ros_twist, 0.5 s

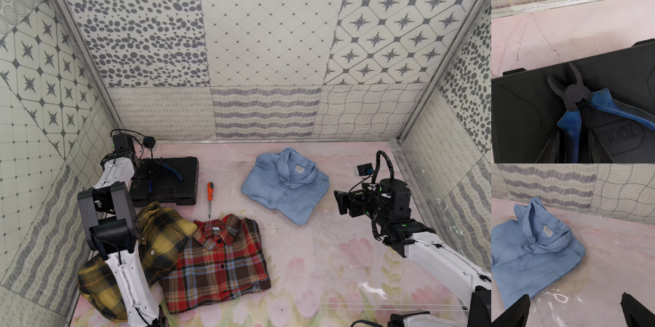R 376 -237 169, 84 22 -49, 26 -97 0, 91. L 527 411 81, 55 -14 -83, -21 -98 2, 30. Camera -112 77 893, 64 0 -77, -1 -100 -1

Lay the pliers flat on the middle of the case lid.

right_twist: {linear: {x: 0.000, y: 0.000, z: 0.000}, angular: {x: 0.00, y: 0.00, z: 0.00}}
right_gripper: {position: 0.092}
left_twist: {linear: {x: -0.080, y: 0.002, z: 0.097}, angular: {x: -0.01, y: -0.10, z: 0.04}}
left_gripper: {position: 0.069}
